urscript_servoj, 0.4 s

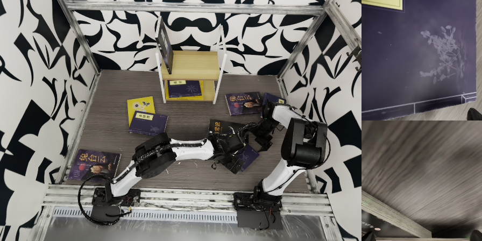R joints -8 105 65 -62 -9 36, 268 -318 27, -18 19 -97, -71 -70 0, 89. L joints -67 128 94 -25 10 -28, 164 -206 30, 2 -51 -86, -69 -63 36, 86. Camera -125 38 904, 50 0 -86, 3 -100 2
servoj([-0.1333, 1.8359, 1.1397, -1.0819, -0.1558, 0.6291]) # right
rq_move(3) # right
servoj([-1.1718, 2.2316, 1.6415, -0.4399, 0.1723, -0.4891]) # left
rq_move(13) # left

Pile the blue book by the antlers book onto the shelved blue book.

servoj([-0.1111, 1.8498, 1.1179, -1.1589, -0.1839, 0.6432]) # right
rq_move(1) # right
servoj([-1.1050, 2.1171, 1.3674, 0.0639, 0.2465, -0.7535]) # left
rq_move(7) # left
